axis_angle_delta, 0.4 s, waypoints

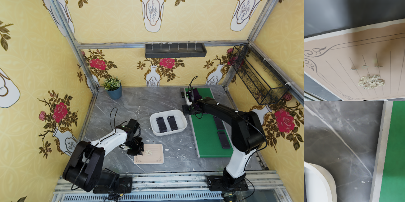R 424 -161 103, 46 6 -89, 12 -99 0, 61. L 168 155 48, -12 -40 -91, 96 -28 -1, 19. Camera -119 85 871, 64 0 -77, -2 -100 -2

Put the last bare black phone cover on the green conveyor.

right position: -4.1 5.6 1.4; rotation: -0.15 -0.98 0.11 1.1; gripper: 6.2
left gripper: 2.0
